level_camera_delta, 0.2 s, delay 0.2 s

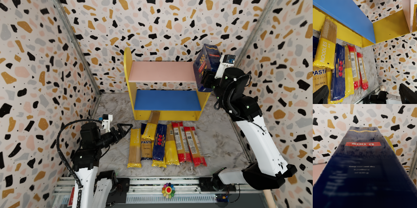R 262 359 500, 4 11 99, 99 13 -6, 66. L -145 594 331, 69 32 65, 50 -86 -10, 94. Camera 880, 1 76 65, 100 -1 0

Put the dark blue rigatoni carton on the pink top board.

R494495527503494492465 L500500500500500500501
